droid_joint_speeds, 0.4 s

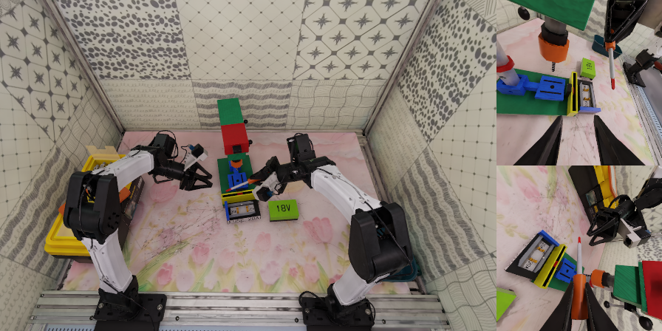R joints 18 94 71 -29 -47 -113, 343 -59 197, 16 82 -54, 46 43 78, 16. L joints -9 112 80 -44 60 52, 370 102 146, -1 -89 -47, -93 -16 32, 44. Camera -120 -50 883, 60 2 -80, 2 -100 0

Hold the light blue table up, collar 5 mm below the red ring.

[-0.25, 0.10, 0.08, 0.00, -0.05, 0.00, 1.00, 0.08, 0.30, 0.14, 0.42, 0.10, 0.01, 0.44]
